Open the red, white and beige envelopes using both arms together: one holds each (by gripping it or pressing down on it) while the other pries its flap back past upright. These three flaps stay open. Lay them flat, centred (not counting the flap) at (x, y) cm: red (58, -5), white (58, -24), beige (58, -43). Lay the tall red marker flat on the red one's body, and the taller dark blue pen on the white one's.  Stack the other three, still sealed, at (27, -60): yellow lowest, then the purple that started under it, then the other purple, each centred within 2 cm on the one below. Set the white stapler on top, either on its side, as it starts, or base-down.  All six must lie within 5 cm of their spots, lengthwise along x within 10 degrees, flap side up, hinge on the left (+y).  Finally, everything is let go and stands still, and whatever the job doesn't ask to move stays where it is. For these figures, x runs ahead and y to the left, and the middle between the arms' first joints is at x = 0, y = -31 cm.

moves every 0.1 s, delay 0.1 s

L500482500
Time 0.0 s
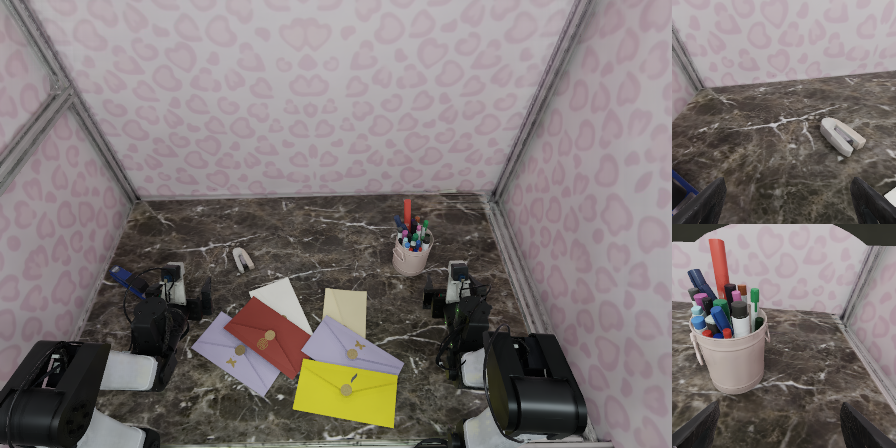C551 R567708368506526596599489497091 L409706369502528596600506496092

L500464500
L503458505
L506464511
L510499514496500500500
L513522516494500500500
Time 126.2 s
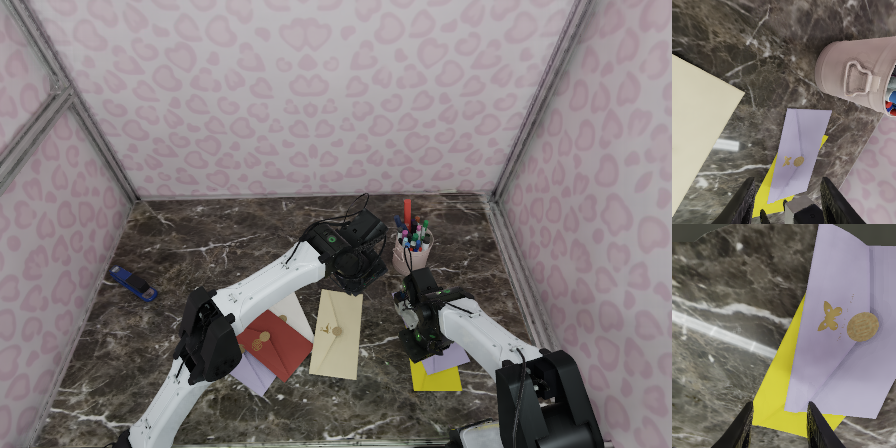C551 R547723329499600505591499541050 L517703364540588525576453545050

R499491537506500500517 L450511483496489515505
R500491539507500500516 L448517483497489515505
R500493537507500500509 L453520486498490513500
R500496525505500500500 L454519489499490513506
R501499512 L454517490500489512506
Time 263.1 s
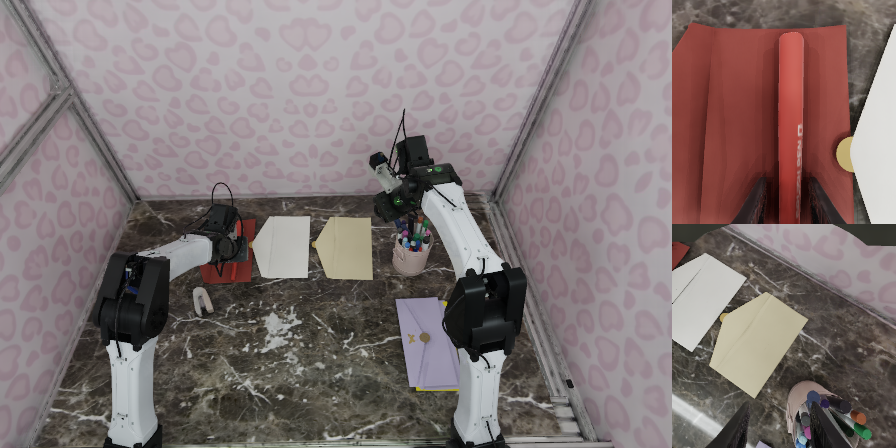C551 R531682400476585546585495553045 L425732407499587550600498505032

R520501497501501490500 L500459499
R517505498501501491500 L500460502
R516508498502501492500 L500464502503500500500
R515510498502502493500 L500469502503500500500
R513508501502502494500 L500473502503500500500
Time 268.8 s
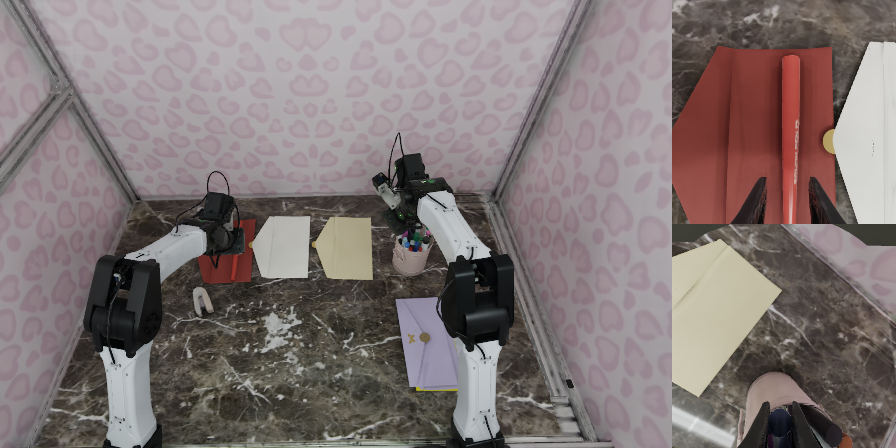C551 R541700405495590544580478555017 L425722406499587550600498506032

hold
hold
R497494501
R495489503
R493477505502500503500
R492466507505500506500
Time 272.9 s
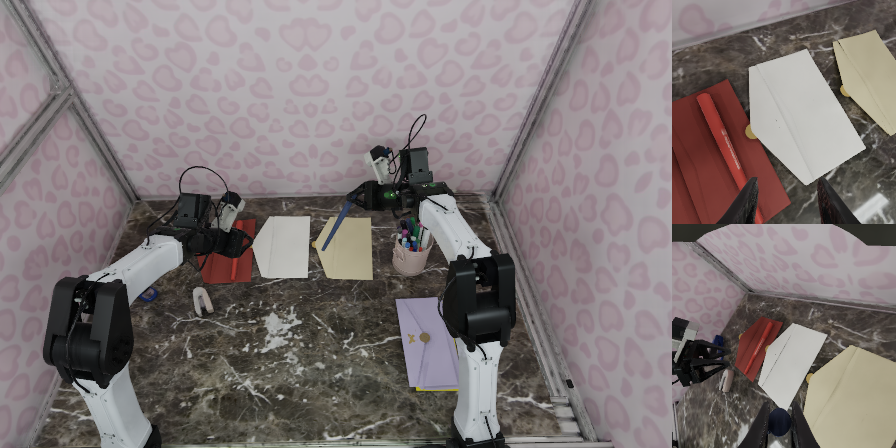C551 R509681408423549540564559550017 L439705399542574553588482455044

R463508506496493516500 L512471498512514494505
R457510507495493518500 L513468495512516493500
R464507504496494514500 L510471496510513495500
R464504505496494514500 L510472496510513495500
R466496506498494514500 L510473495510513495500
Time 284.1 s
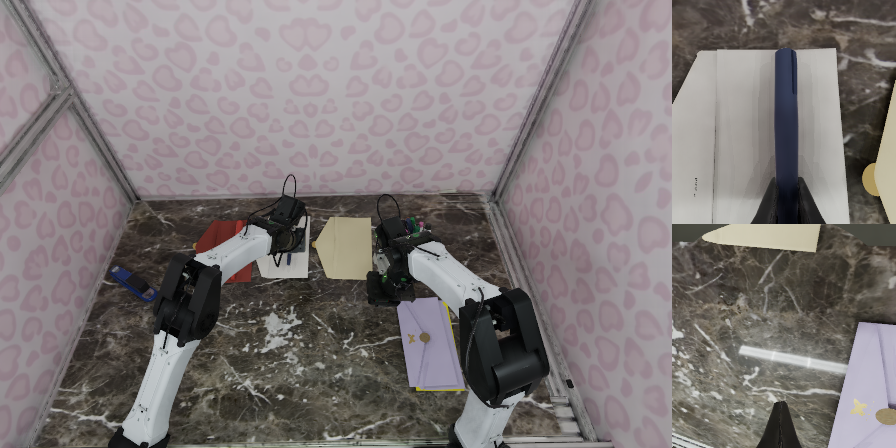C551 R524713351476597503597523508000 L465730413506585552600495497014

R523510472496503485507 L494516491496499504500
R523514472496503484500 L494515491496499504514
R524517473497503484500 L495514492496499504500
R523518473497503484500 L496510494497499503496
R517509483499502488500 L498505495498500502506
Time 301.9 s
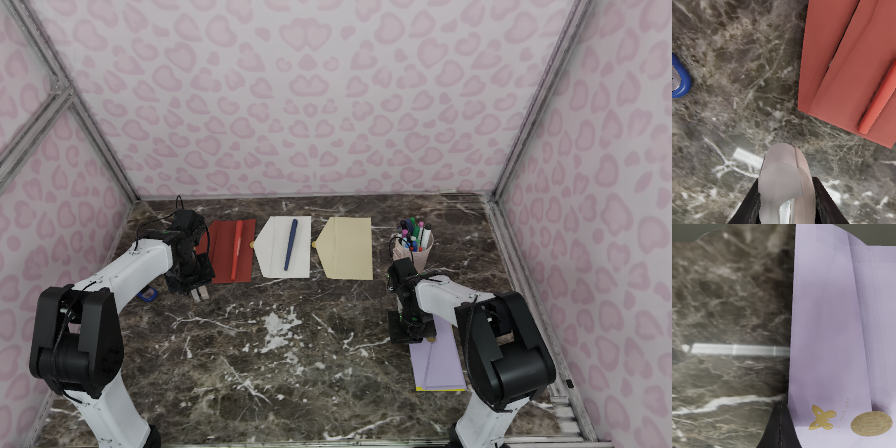C551 R542734338500600498600500505000 L410717371490597522590499544034

R496454510514500504500 L543465491504516498500
R500448511515501505500 L549469492506518498500
R506452507512501505500 L547480493506516497500
R513456505510500504515 L543493492504515497500
R518455506510499504515 L542502492504514497500
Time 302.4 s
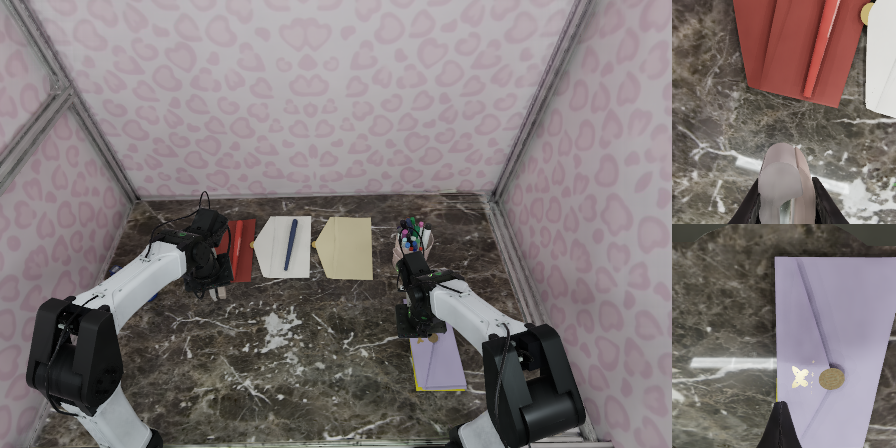C551 R545722338502600509600498503000 L424709368495596528596497529034

R519453507511498504510 L542504493504514497500
R511460509510497504500 L534499497505511497500
R512467508510496504517 L536496499506511496500
R516473507510496504517 L539497498506512496500
R522473507512497504509 L545499496506514496500
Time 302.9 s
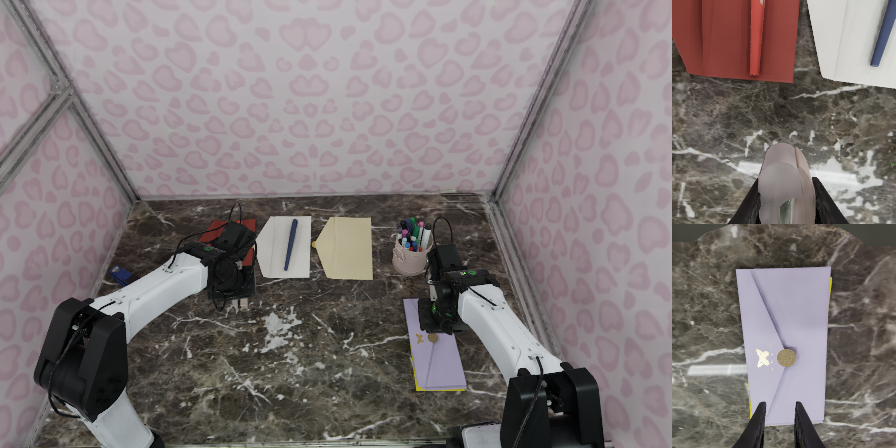C551 R557711337503599516600497499026 L440713364501595530599495512034

R522476507513496504516 L550499495506516496500
R520482507513495504516 L549499496506515497500
R519488506513494505509 L548500496505515497500
R520490510514494505517 L547502496504515498500
R520489513516494504517 L548504497504515498500
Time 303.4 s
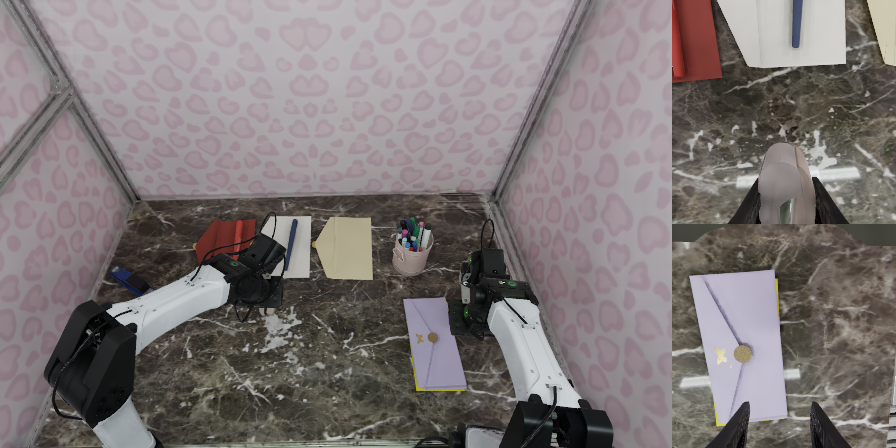C551 R572708334506597522600495495049 L458713361510593534599492493034

R520488516518493504509 L549501498505515498500
R520482517518493503510 L551497500506515497500
R522476519519492502510 L553495501507515496500
R522472520520492502506 L552495502507515496500
R523469520520492501500 L552496501506515496500
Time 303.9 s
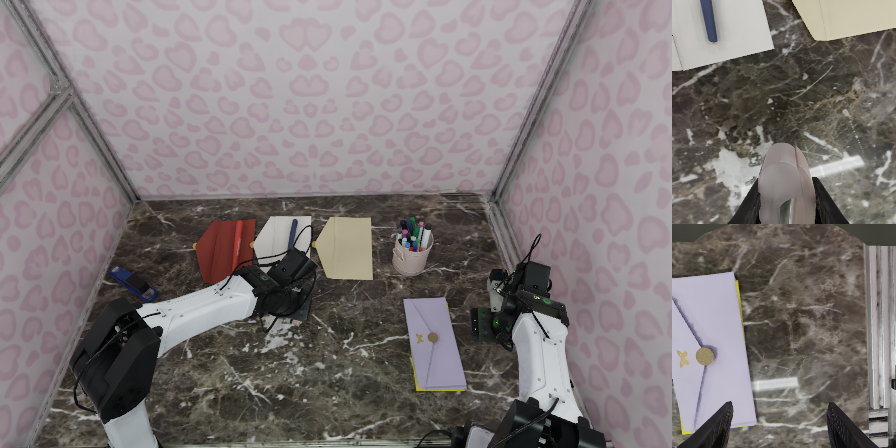C551 R585708332505595530600497492071 L476716356517592535596491474034

R524466521521492501500 L552496500506515497500
R525463523521492500500 L553496499506515496500
R516466525519491499500 L554496498506516496500
R505472525516491499500 L553497498506516496500
R497477524514491500500 L554497498506516496500
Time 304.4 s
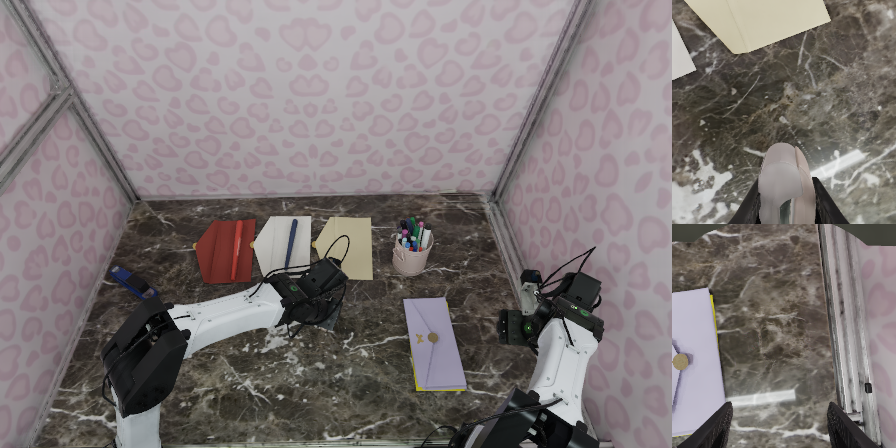C551 R596704331505592539599499490071 L494717354525590535590491457034

R496478523513493500500 L554497497505516496500
R497478522512494500500 L555496496505516496500
R497479522512494500500 L555496495505517496500
R498481519511495500500 L555497494505517496500
R497487513508496500500 L555498493505517496500
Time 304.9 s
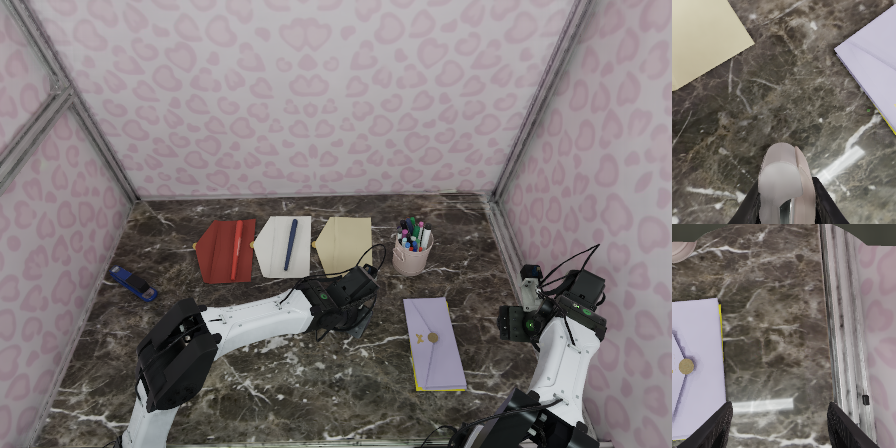C551 R596702334504590543600499494071 L510717352532588535582493443034

R497493507504498501500 L555498493504517496500
R497496503 L555499492504517496500
R498497502 L555499492504518496500
L552500490504518497500
L551503489503518498500
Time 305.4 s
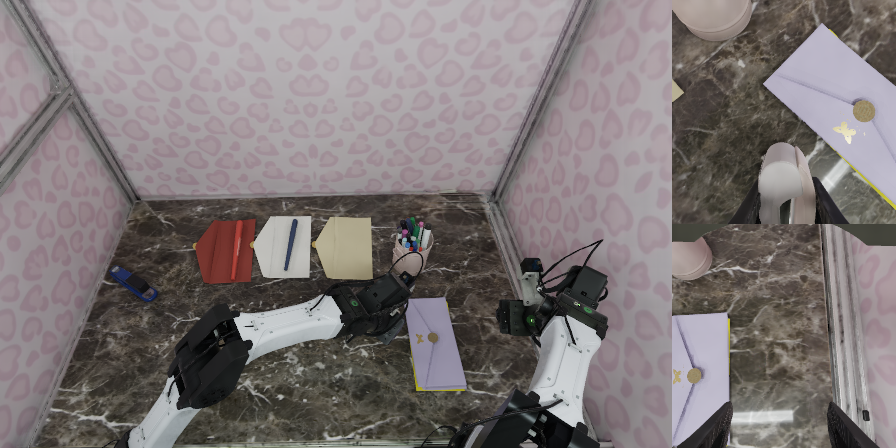C551 R595699337501587549600500497071 L532718349542585532568494427034

L550505488503518499500
L549507488503518499500
L544516490503518499500
L540525493503518500500
L536530495502518500500
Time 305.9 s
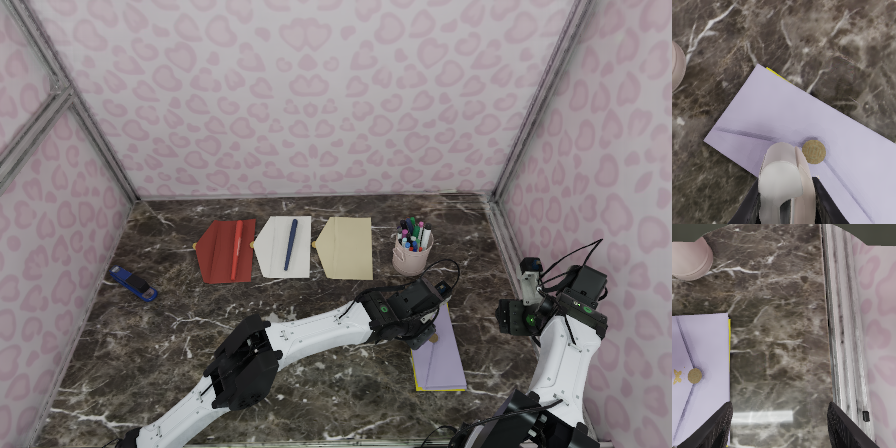C551 R595699338501587549600500498071 L549719347550582529555497417034

L524527496501514500500
L513521494500510500500
L506512493500507500500
L505514494499505500500
L505514494499505500500
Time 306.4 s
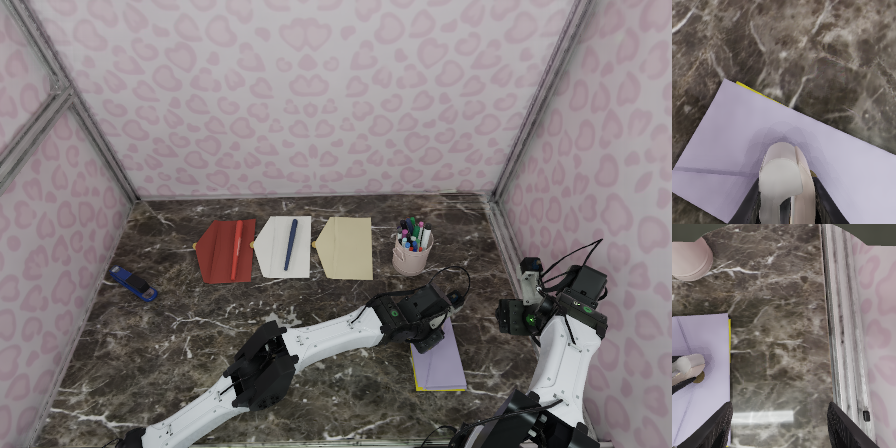C551 R595699338501587549600500497071 L557727347552581525545499411034

L505514494499504499500
L505514494499504499514
L504514494499504500506
L504510494499504500500
L506506495499504499500
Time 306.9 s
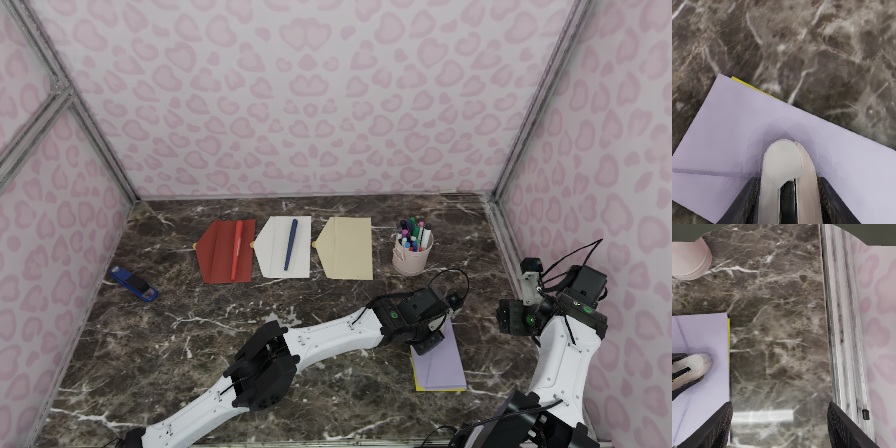C551 R595699337502587549600500497071 L557729347552582525544499410043

L506506496499503499500
L505505497
L504501498
L504497499500501498518
L503497499500501499518
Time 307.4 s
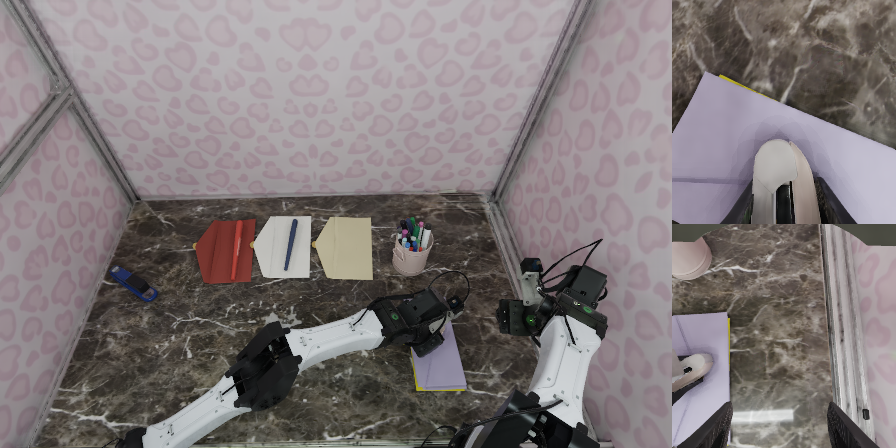C551 R595699337502587549600500497071 L558731346553582522542498409045

L502498500500500499509
L500498501
L498499502
L498499502
L498495502
L498491502
L493478499
L488464497
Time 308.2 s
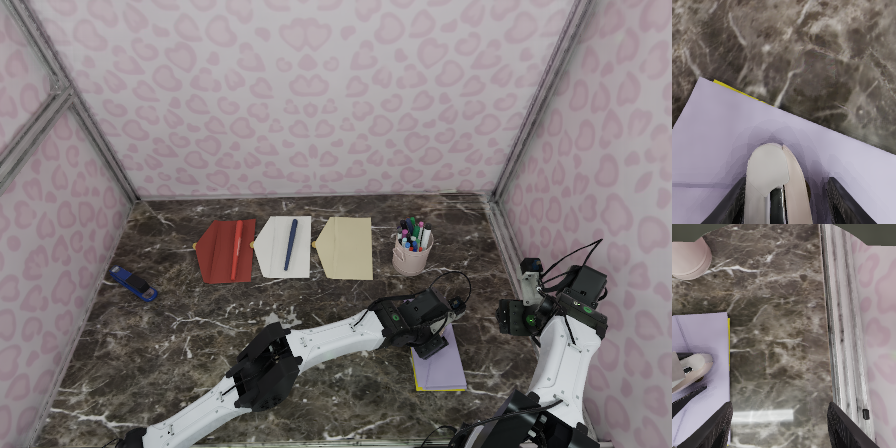C551 R595699337502587549600500497071 L559730345554581522541498409058

L487465497
L479456492
L472450489
L468450487502499497500
L481452493503499495500
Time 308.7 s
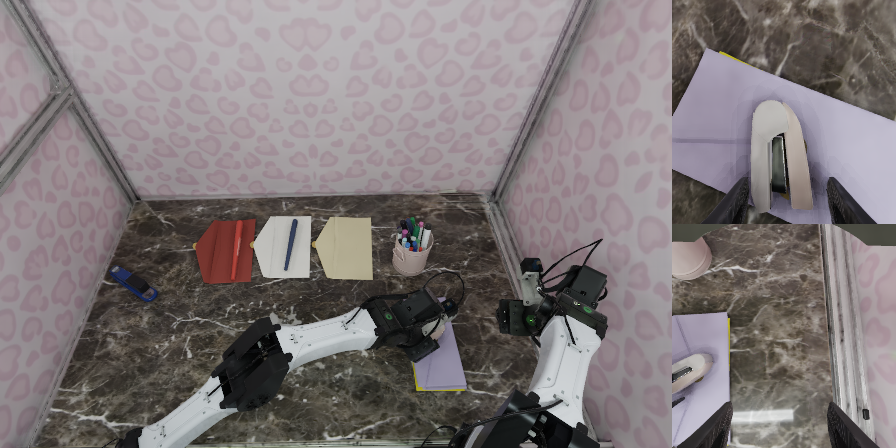C551 R595699337502587549600500497071 L550727341549585520541497409058

L486460496504499494500
L485473495503499495500
L480483492502499497500
L483481494502499497500
L489475496503499495500
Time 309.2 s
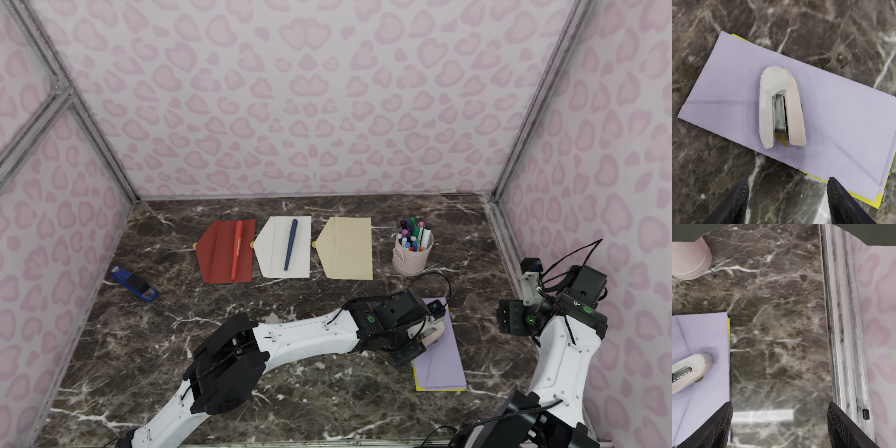C551 R595699337502587549600500497071 L543721338550584520541497409058

L492472498503499494500
L493473498503499495500
L493475498502499495500
L492477498502499496500
L490479497502499496500
